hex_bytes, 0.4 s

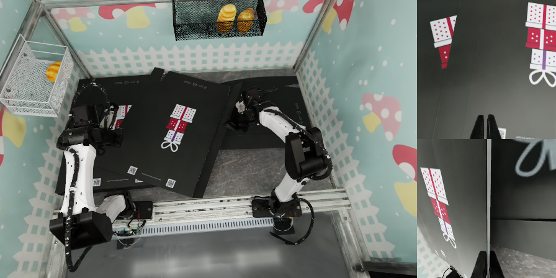R 91 860 513, -59 78 18, 74 62 -25, 2. L -331 767 410, 12 85 51, 98 -1 -21, 0. Camera 965, 1 89 46, 100 -1 0

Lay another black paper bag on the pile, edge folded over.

79C9D566E6AB90399BFFF84196884779B83B885FEE
